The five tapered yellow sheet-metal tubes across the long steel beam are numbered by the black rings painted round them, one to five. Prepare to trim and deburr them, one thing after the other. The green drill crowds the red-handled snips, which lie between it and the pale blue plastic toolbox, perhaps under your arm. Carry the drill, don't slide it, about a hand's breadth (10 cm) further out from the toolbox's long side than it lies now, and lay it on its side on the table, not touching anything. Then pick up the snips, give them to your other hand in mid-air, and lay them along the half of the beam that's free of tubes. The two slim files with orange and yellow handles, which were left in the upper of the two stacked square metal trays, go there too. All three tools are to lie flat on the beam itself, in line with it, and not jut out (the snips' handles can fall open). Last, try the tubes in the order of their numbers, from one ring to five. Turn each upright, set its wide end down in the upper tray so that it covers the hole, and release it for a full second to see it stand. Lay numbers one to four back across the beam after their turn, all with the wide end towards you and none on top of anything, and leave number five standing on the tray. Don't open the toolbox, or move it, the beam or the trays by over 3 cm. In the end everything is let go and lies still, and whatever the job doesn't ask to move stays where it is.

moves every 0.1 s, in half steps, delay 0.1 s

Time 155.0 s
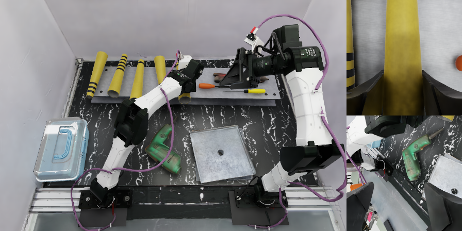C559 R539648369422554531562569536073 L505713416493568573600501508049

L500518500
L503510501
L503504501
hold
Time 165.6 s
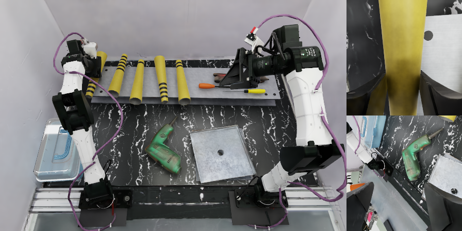C559 R539648369422554531562569536073 L398716439505577564600501491043

R484514487512498486500
R473526477523500477500
R462524466537498469500
R463520463550502469500 L500478494502500499490
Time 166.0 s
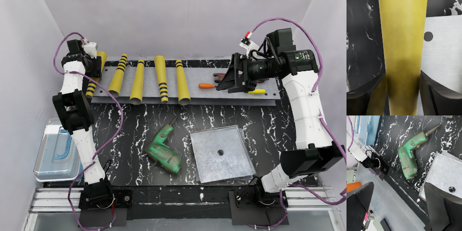C559 R536653366425559530566565538073 L398716439504577564600501491043

R466512471559506469500 L500458485504500500490
R478510488557512476500 L499430477507500501490
R484504502553514482500 L498402468510500502490
R488502514548516486500 L498376460512500502490
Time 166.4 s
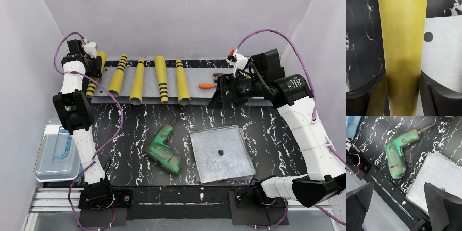C559 R529657355432562540572545553073 L398716439504577564600501491043

R488498514548518491500 L495350457517500504490
R488496507548518495500 L493336457521500504490
R495486513539516501500 L493364466519500503490
R496478512538518504500 L490370465519500503490
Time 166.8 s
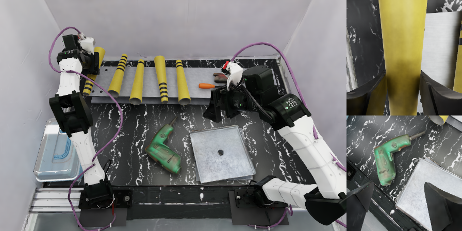C559 R527661351437558551575530559073 L399704435504575566600502491043

R498474522530516505500 L490400472514500503490
R498486510532516509500 L500388470515500500490
R498486501535516511500 L510364468519500499490
R501486493539518516500 L513340464524500496490
